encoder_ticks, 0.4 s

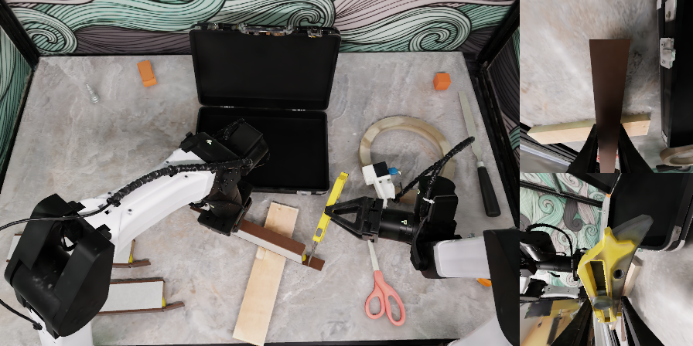R joints 3 100 23 44 -68 49, 288 -133 89, 27 94 -21, 13 -25 -96, 35. L joints -38 113 84 -59 7 -103, 280 56 65, -4 -11 -99, 90 -43 1, 22. Camera -1 7 840, 45 0 -89, 0 -100 0
2084,3190,2315,2544,1279,2601,35,1613,3334,3004,1373,2124,873,22

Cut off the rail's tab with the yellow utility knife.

2083,3229,2314,2573,1276,2593,0,1603,3343,3003,1374,2102,864,0
